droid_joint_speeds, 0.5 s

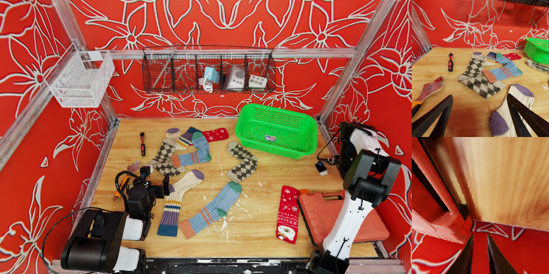R joints -23 128 108 -81 19 -107, 333 -512 63, -29 -23 -93, 95 -13 -27, 21. L joints -4 81 5 61 2 -3, 331 275 90, 96 -10 -25, -9 -99 7, 92. Camera -133 65 875, 65 1 -76, 0 -100 -1

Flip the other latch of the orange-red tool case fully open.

[-0.04, 0.11, 0.11, -0.06, 0.06, -0.03, 0.78, 0.00, 0.00, 0.00, 0.00, 0.00, 0.00, 0.00]
